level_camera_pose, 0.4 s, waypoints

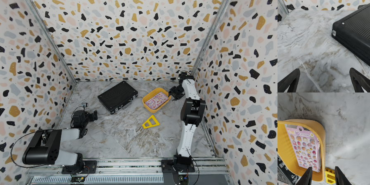R 269 766 582, -26 96 13, 63 27 -73, 38. L -368 812 480, -5 46 88, 100 0 5, 92. Camera 880, 1 77 64, 100 -1 0
R567691396474596513563527427038 L408703370495546588600500505092

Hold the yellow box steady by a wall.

R565706397452588495562529427033
